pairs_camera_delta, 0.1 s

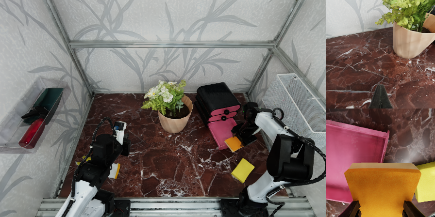R 398 173 883, -2 61 79, 44 72 -54, 54. L -168 128 771, 27 -38 88, 95 23 -20, 0. Camera 882, 0 -64 -77

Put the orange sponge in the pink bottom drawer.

R: position x=-10 y=-25 z=+17 rotation rx=+0.8 ry=+3.6 rz=+6.0 grip=-4 | L: position x=+0 y=+0 z=+0
